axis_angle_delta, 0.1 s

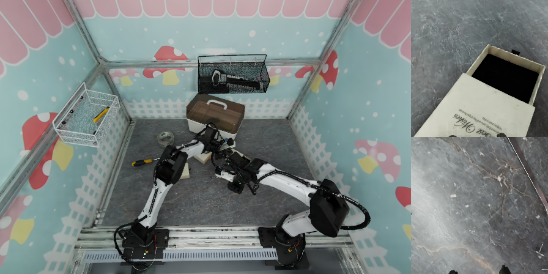R 208 -93 79, 11 23 -97, 89 -46 -1, 26. L 411 -114 50, -9 -88 -48, -99 11 -1, 26. Camera -124 46 887, 62 -1 -78, -1 -100 1

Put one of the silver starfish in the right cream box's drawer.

right position: -2.3 2.7 -0.4; rotation: -0.89 0.37 -0.27 7.7; gripper: 2.8
left position: -0.1 0.5 -1.0; rotation: 0.81 0.52 0.26 2.3; gripper: 2.7
